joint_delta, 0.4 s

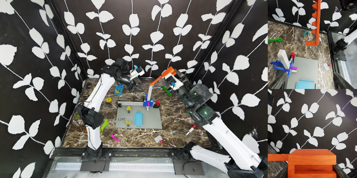R joints 35 58 67 -3 13 -47, 312 -142 474, 93 35 9, 19 -69 70, 60. L joints -24 111 127 -78 57 37, 319 12 362, -9 -88 -47, -96 -5 29, 73. Camera -124 59 883, 63 0 -77, 1 -100 1

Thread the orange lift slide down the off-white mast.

R572489395596475314459 L500500500500500500501
